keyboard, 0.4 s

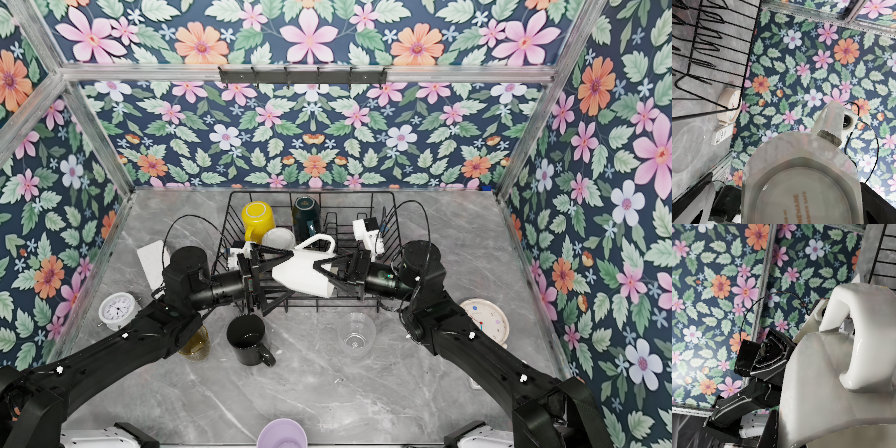R -25 610 396, -97 1 25, 7 98 21, 7. L -91 659 412, 92 13 36, 5 -97 23, 95. Camera 900, 1 78 63, 100 -1 0

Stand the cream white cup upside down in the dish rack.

R> f1 x7 L> x60
